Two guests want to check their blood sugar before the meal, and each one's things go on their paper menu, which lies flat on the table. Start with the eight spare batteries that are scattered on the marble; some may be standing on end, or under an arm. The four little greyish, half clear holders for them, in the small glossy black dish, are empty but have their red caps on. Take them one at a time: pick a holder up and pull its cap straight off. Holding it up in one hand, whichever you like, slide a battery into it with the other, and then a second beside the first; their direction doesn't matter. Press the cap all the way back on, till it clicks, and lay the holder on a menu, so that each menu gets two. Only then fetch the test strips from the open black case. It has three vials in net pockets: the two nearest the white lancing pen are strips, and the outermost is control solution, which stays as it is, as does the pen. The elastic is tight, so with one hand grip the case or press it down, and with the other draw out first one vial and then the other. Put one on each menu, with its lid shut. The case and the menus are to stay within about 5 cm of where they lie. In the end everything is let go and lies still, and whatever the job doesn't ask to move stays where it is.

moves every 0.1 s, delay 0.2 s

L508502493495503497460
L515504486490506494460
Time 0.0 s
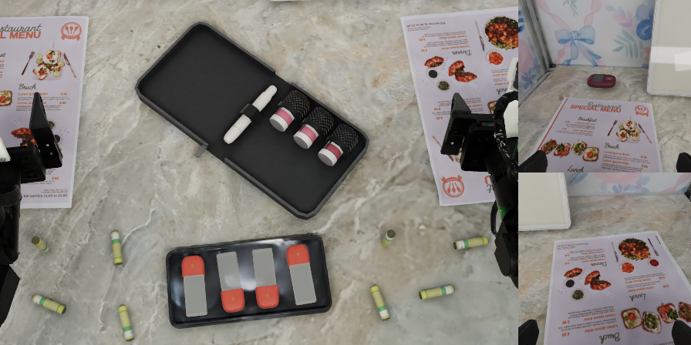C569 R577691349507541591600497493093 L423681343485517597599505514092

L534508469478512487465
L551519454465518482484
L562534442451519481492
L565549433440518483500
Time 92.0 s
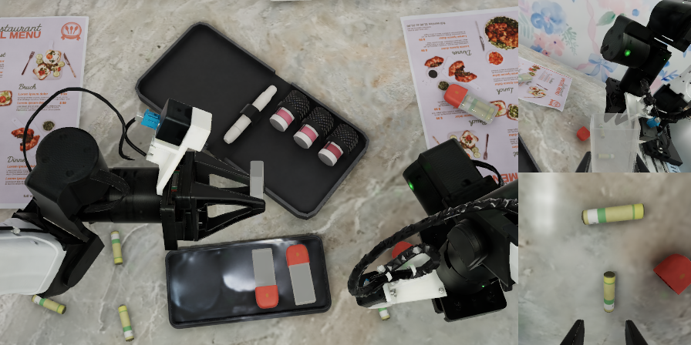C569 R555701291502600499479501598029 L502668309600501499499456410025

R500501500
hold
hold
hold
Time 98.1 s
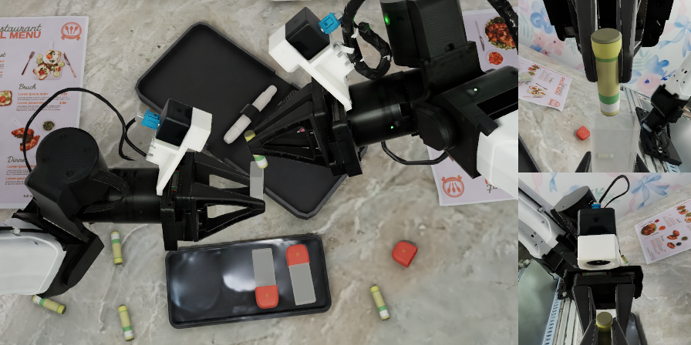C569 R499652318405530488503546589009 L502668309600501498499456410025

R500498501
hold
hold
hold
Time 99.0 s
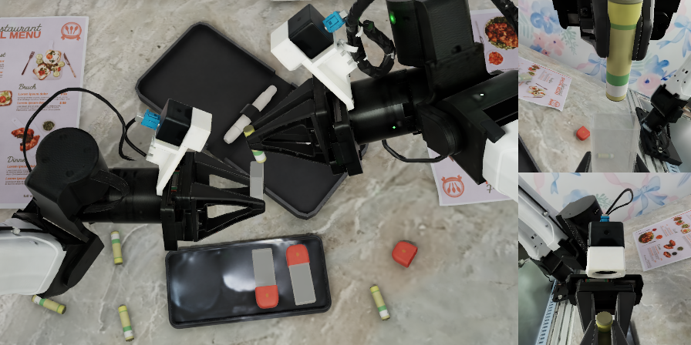C569 R499651317405529489502542591009 L502668309600501498499456410025

R501512494496501499492 L500502500
R501512494496501499492
R500516493494501498492 L500502500
R497516493493501497492 L498502500
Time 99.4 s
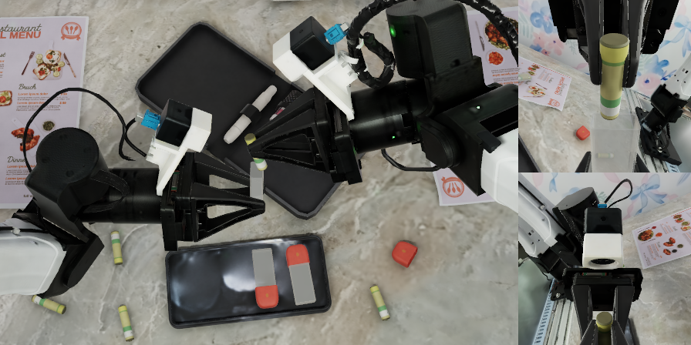C569 R499654317405528490503541591009 L502669308600501498499456410025

R493515494493501497492 L497501501
R490514494493501497492 L496500501
R489514496493501497492 L496500501503499499490
R492512498493502501492 L495500502
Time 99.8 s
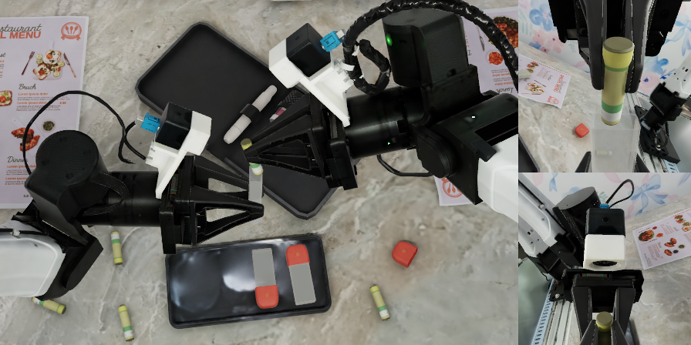C569 R498655315405528490502541591009 L502669308600501498499456410025

R493511498494503505492 L496499501
R496510497495504510492 L498499501
R498507496495505513492 L499497501503500498490
R499504497496506515492 L500494502504500498490
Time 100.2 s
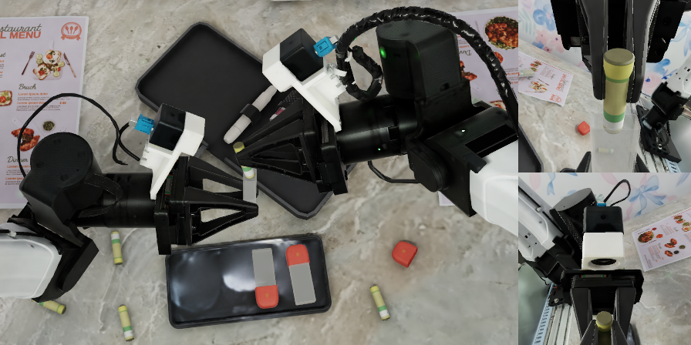C569 R496657316403524493504543590009 L500671308600502499500454411025

R500501498496506517492 L500493503505500498490
R502504497496505514492 L502493502505500497490
R503507497497503511492 L503494503504499498490
R505510496497502508492 L505497502504499498490
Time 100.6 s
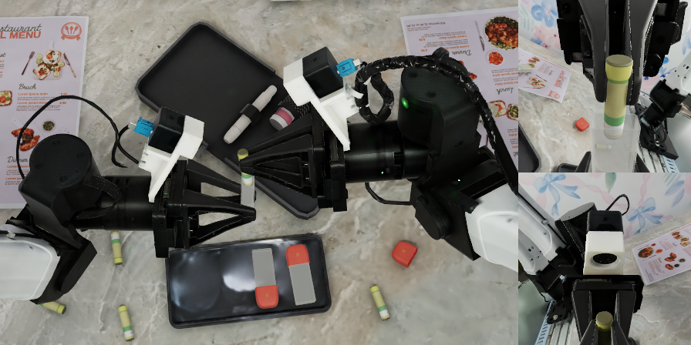C569 R497658314400509499503544590009 L500671307600502498499454411025

R508514496497502505492 L506501502
R508512498498502503492 L507503502
R508512500498502502492 L507503503500499500490
R506508503498502501492 L505503505
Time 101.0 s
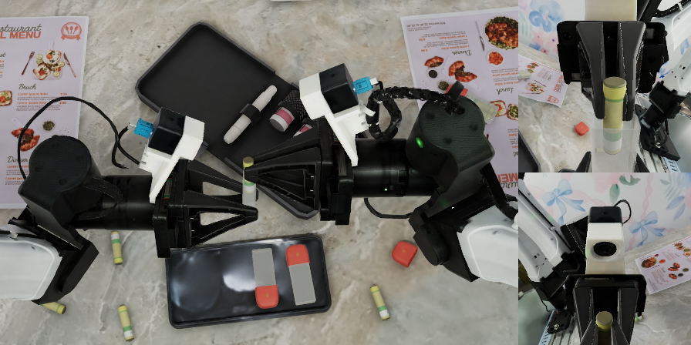C569 R499659312400502501502543590009 L501670306600500497498457410025

R505505504499502501492 L504504505
R503505504 L503503505
R503507503497501500492 L503504503
R503508503496501499492 L503505502
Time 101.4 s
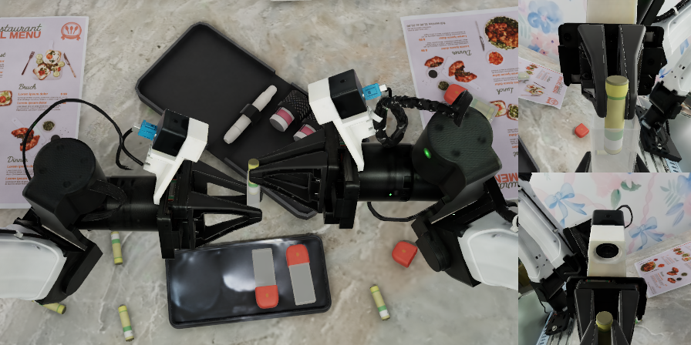C569 R499658312400499502501540592009 L502670307600500498498458409025

R503509503496501499492 L503506502
R503509503496501499492 L502506502497500502490
R502509503496501499492 L501505500
R501508502496501499492 L501504499
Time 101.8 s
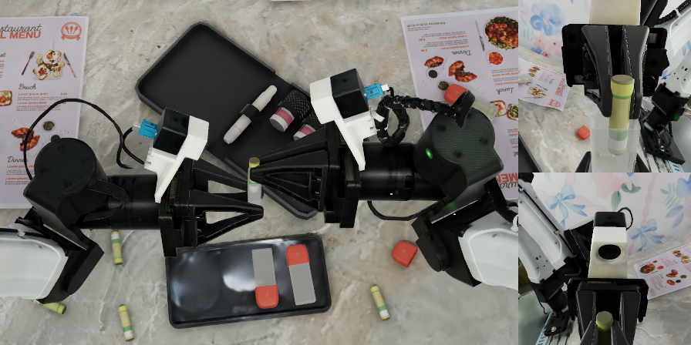C569 R500658313400499502502540592009 L502670308600500499499458409025

R501506502497500499492 L500503499
R501505501
R501503501
hold
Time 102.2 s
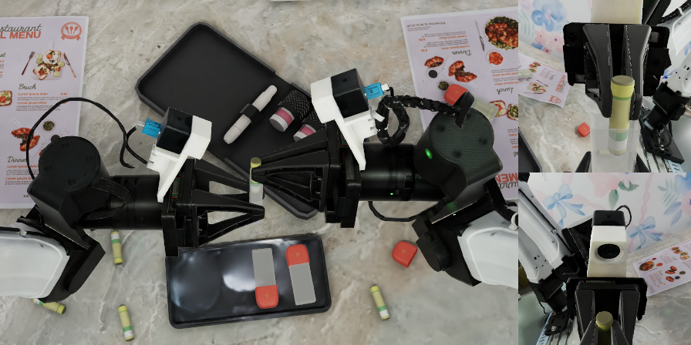C569 R500660313400500503502542591009 L502671308600501499500456410025

hold
hold
R500500500500500500520
R500499501501501501520 L500500500
R500497502501501501516
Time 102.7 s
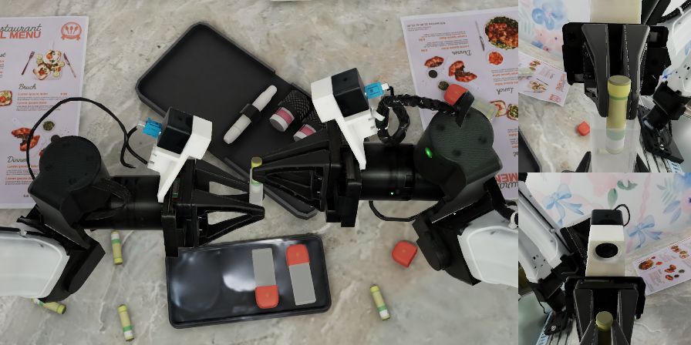C569 R500660314400500503502543590012 L502671308600501499500456410025

R500495502 L500501500
R509492502502502501500 L500500501
R518491503502502501500 L500500501
R531498498494507497500 L499496502
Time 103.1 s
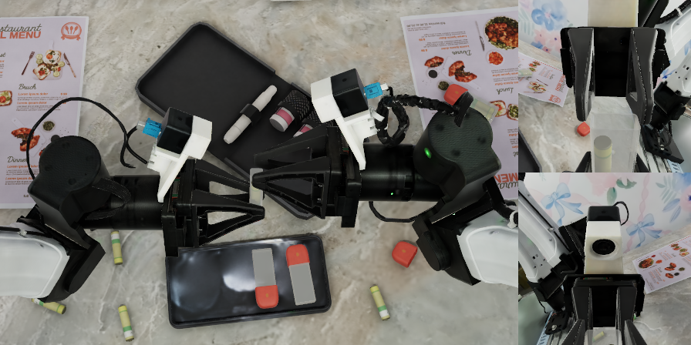C569 R501661314400500503503544590028 L502671308600501499500456410025

R538505493486511493500 L499492503
R537519484475517484500 L499492502
R531533479467520477500 L499491501
R530551476461523468500 L498494498
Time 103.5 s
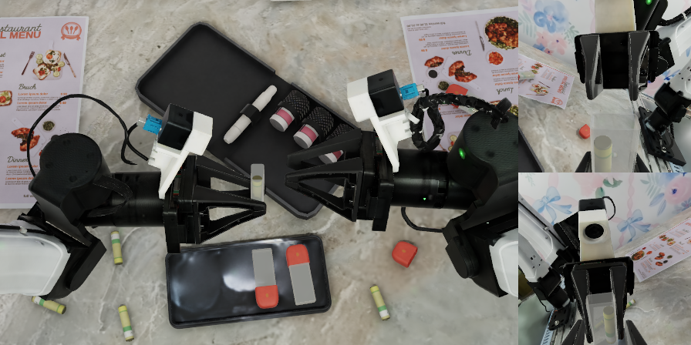C569 R512661312401507512514554583028 L503670309600501500500457410025

R533566475457524460500 L498497498
R535572474458522451500 L498498498
R537567471462519445500 L498498498
R540561468469513441500 L498498498
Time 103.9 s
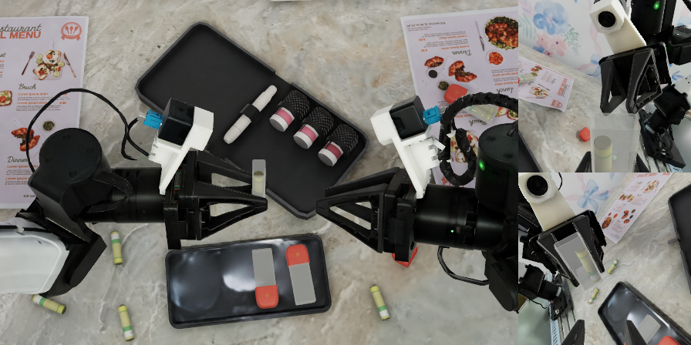C569 R520674306413544524549569553028 L503669309600501500500456410025

R545560467473509438500 L498497498
R548556468478504437500 L498497498
R549548471483501437500 L498498499
R543532479490499449500
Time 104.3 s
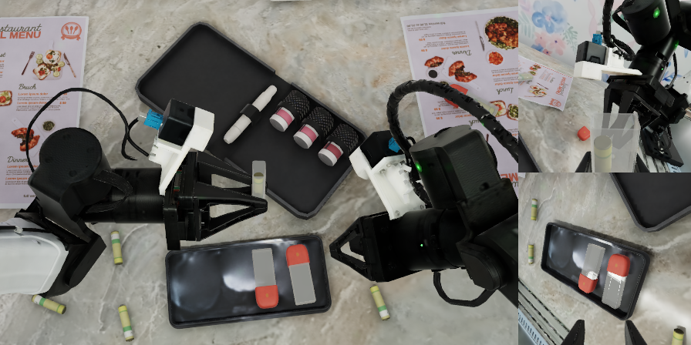C569 R528692297454588508585542531028 L503668309600501499499456410025

R536518488495499460500
R526505496500500476500
R516497501502500486500
R509494503503500493500
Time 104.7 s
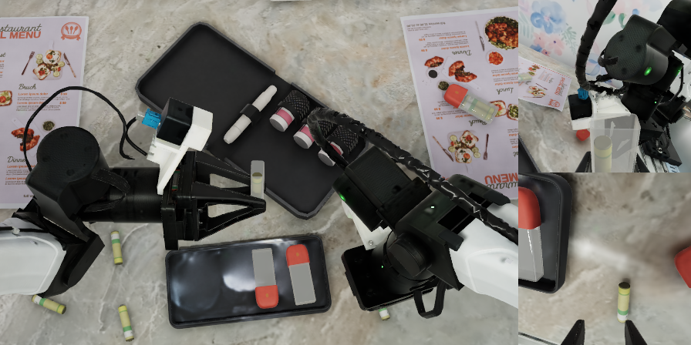C569 R537703291495600496595506531028 L503668309600501499499456410025

R505493503503500495500
R502493503503499497500
R501493503502499497500
R501494503
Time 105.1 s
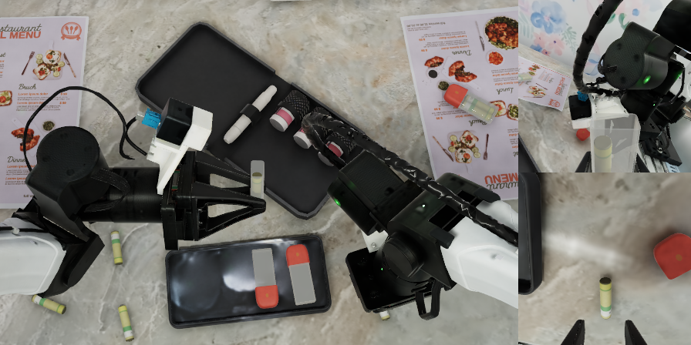C569 R540702291500600497595501531028 L503668309600501499499456410025

R501496501
hold
hold
hold
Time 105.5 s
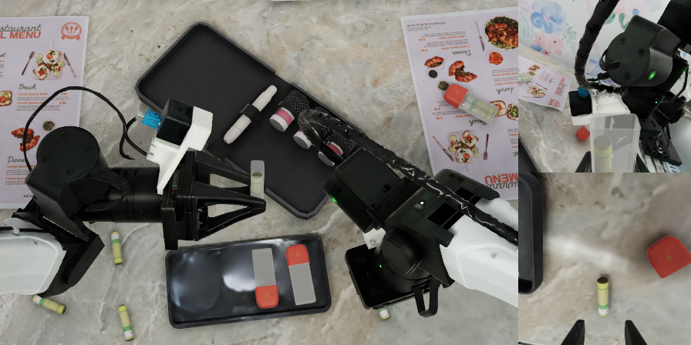C569 R540701292501600498595499532028 L503668309600501499499456410025

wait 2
R499502500
R498504499
R497509498
R497515498
R499522497
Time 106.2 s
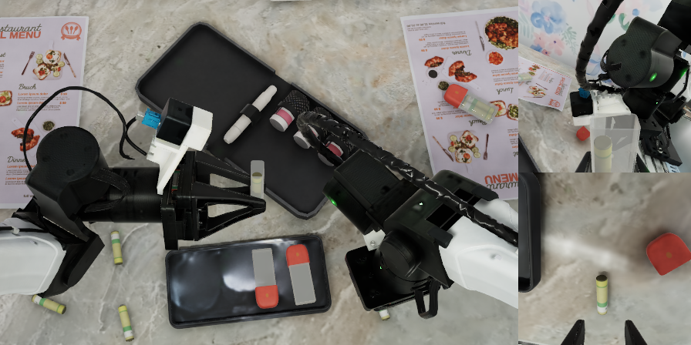C569 R539701291502600499595499532028 L503668309600501499499456410025

R500527497
R500527499
R499526501
R498521502
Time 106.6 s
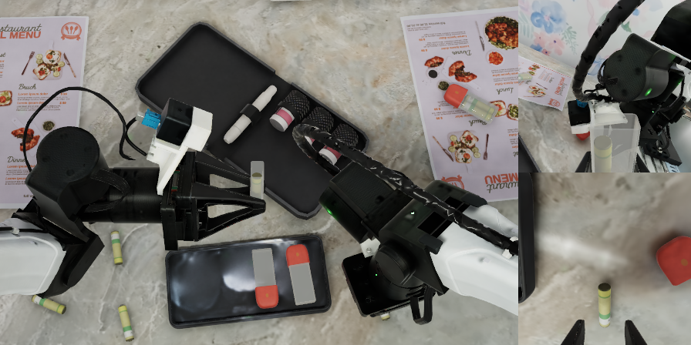C569 R539707290502600498595498532028 L503668309600501499499456410025

R499517501
R499511501
R500508500
R501507499
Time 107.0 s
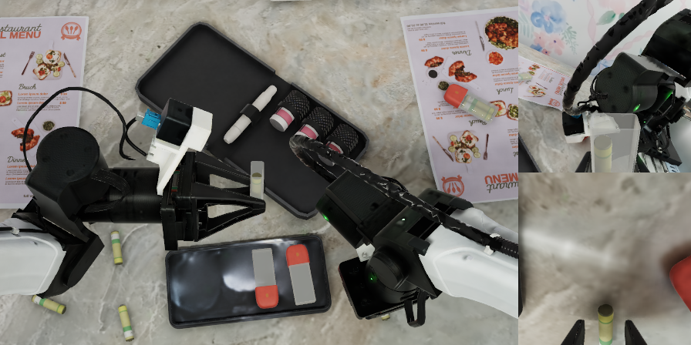C569 R539711291501600499595499532028 L503668309600501499499456410025

R502507498
R503507497
R503505497
R502503498
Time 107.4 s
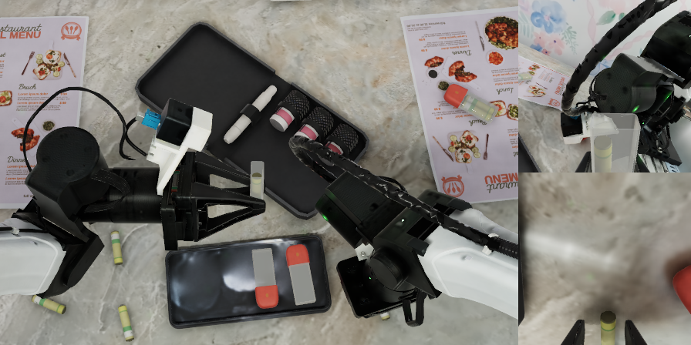C569 R539712291501600499595499532028 L503668309600501499499456410025

hold
hold
hold
hold
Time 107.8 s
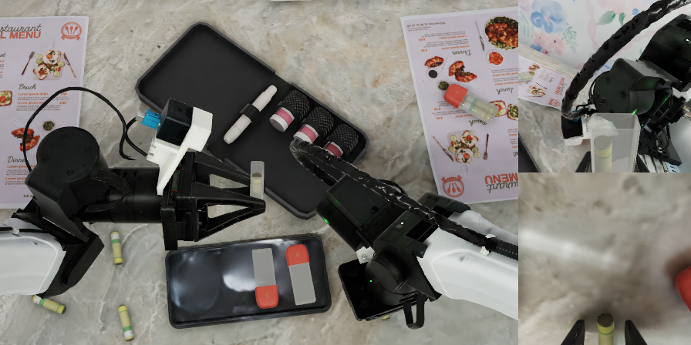C569 R539713291501600499595499532028 L503668309600501499499456410025

R500500500500499500472
R500500499500499501472
R500500499500499501490
R500500500500500500492
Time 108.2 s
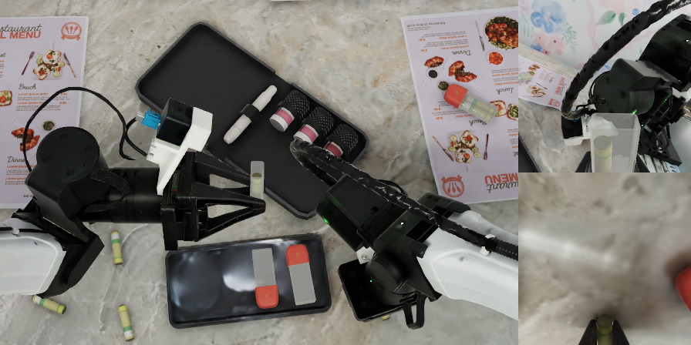C569 R539713291501600499595499532009 L503668309600501499499456410025

R500500499500499500492
R500500500500499500492
R500493500
R500486500
R497467503499498504492
R493448508498496509492
R483431520498489522492
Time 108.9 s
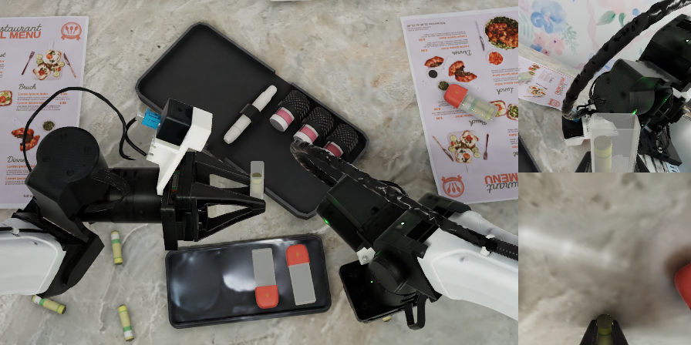C569 R540711290502600497595499532009 L503668309600501499499456410025

R478425524496483531492
R475425523497476539492
R469424521499470544492
R465423520505467548492
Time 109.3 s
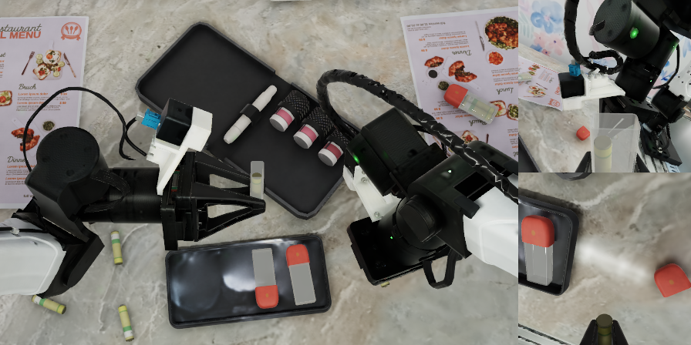C569 R535691301477597497589523539009 L503668309600501499499456410025

R461422521510467550492
R461423521517468551492
R461420522522470552492
R462420523528473551492
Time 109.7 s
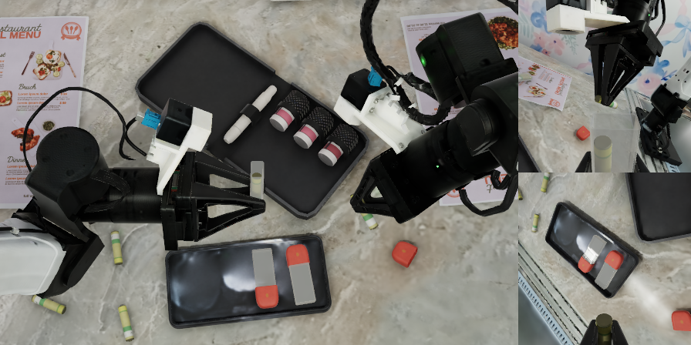C569 R526670311439578492559552562009 L503668309600501499499456410025

R463419525531476550492
R463433519528482542492
R464444516525486535492
R463463509517491524492
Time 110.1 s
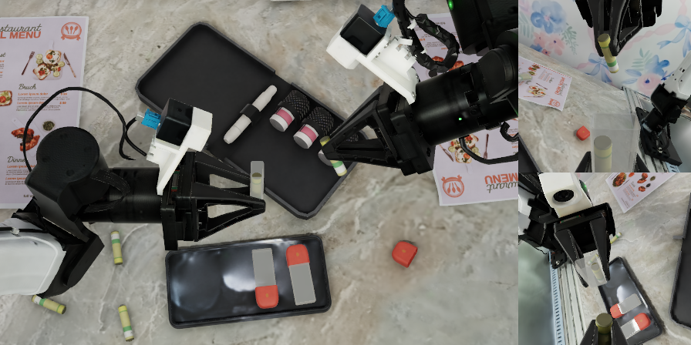C569 R516652319412547490519553583009 L503668309600501499499456410025

R462478502510493516492
R464488497505495510492
R470490497504498508492
R478494496504499506492
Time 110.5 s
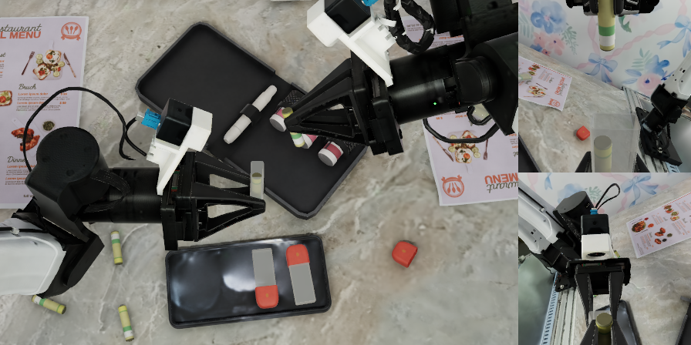C569 R506648320407534488505545589009 L503668309600501499499456410025

R484497495504500505492
R489494496505500504492
R492490497506500504492
R495486499506500504492
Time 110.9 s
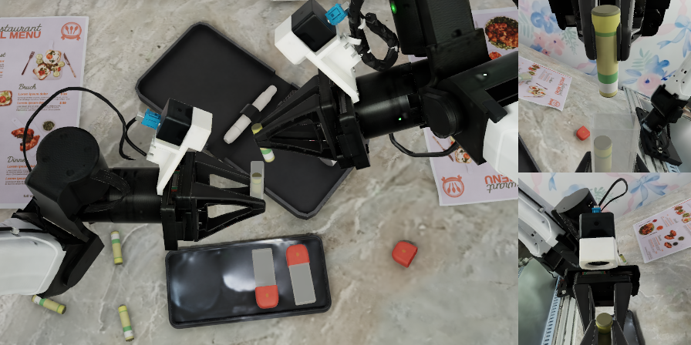C569 R500653318406532487504547588009 L503668309600501499499456410025

R496485499506500503492
R497485499505500503492
R497485499505500503492
R497485498504499503492
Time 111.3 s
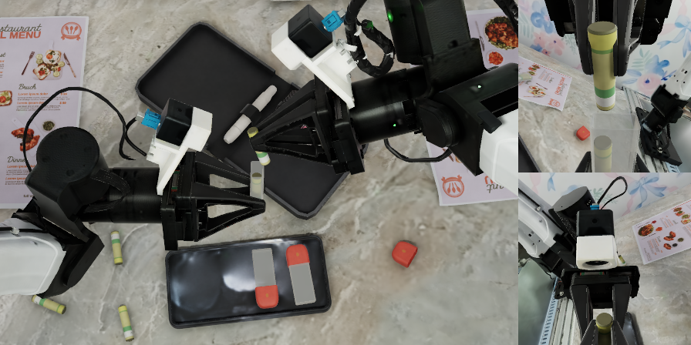C569 R500653318406531488504546589009 L503668309600501499499456410025

R497486498504499503492
R497487498504499502492
R498490499503499502492
R498493500
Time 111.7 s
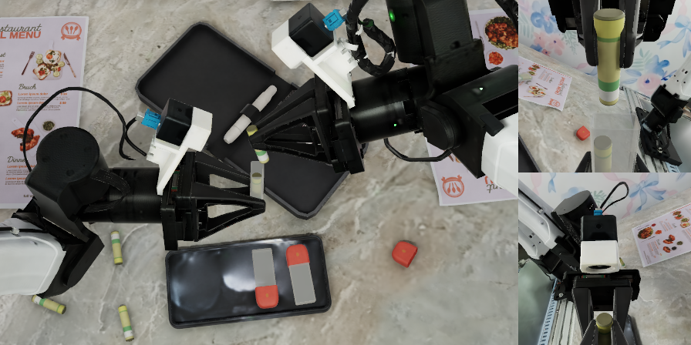C569 R500651318405530489503544590009 L503668309600501499499456410025

R499495501
R499496501
R499497501
R500498500
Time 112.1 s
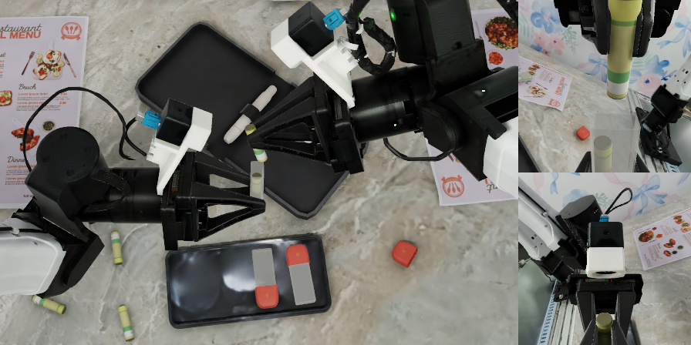C569 R499650318405530489503543590009 L503668309600501499499456410025

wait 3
R500503498
R501506496498500501492
R502510494
R502516492496500500492 L500501500501500499490
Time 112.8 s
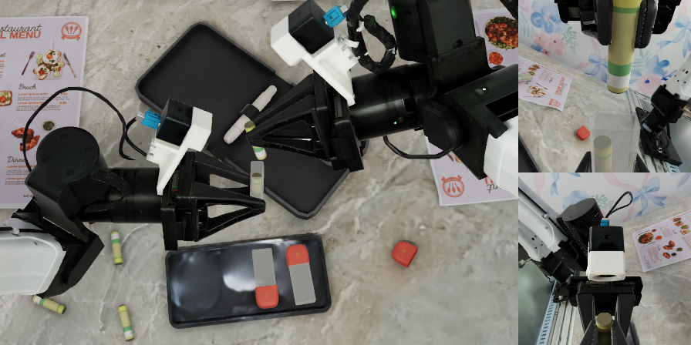C569 R499649318405529489503542591009 L503668309600501499499456410025

R502519491496500499492
R501519491496500499492 L500502500
R501518491496500498492 L500505500
R500519491495501498492 L500505500500499500490
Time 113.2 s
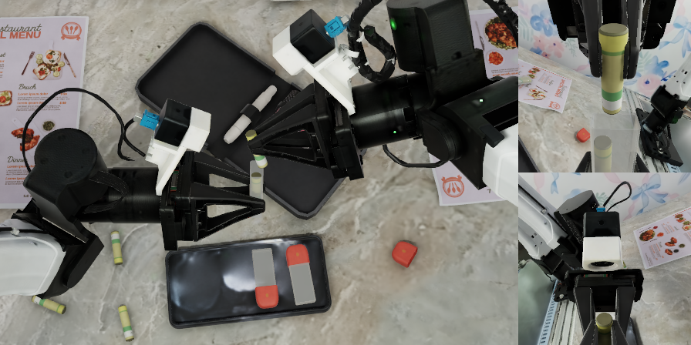C569 R499653317405529489503544590009 L502668308600500498499458409025

R497517492495501498492 L499502500
R494516494495501497492 L498501500
R491514496496501497492 L497499502
R490514498496501497492 L496499502
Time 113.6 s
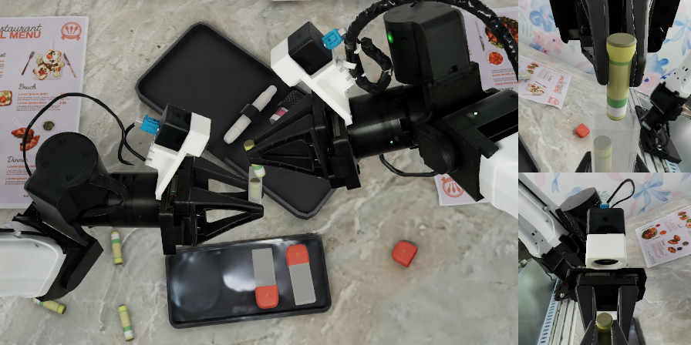C569 R498654315405528488501545589009 L502669307600501498499456410025

R493514500497504500492 L496499502
R495514500496505504492 L497500501
R498514499497506509492 L498500500
R499508499498506512492 L499498501
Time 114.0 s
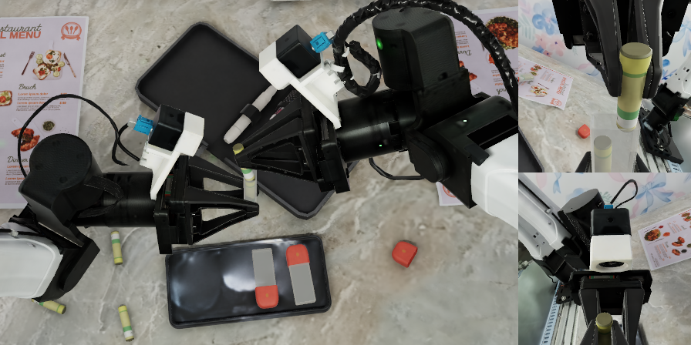C569 R496655314404526489502546589009 L500670308600501500500457410025

R500501495500504512492 L500497504501499500490
R501496493500502512492 L500497507501497500490
R502493491501501511492 L502498508500497500490
R504491491502501511492 L502499509500496500490
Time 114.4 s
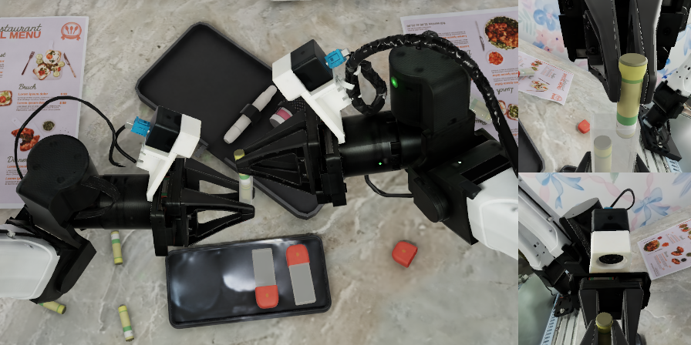C569 R496657314401515494501546589009 L500671308600501499500456410025

R506492492502501511492 L504499510499495500490
R507494492502501511492 L505501510498495501490
R507504491500501508492 L505502510498495501490
R507513490498500505492 L505504510498495501490
